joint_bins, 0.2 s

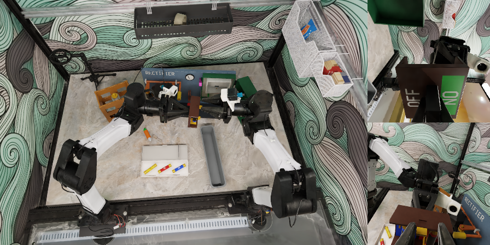R joints 4 76 47 40 -76 2, 299 -122 332, 18 98 4, 97 -18 14, 26. L joints -30 103 69 28 71 -89, 305 -52 285, -19 -98 -3, 6 -4 100, 13. Camera -103 -26 992, 46 -2 -89, -7 -100 -1

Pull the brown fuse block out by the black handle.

128 128 128 128 128 128 69 128 128 128 129 128 127 0
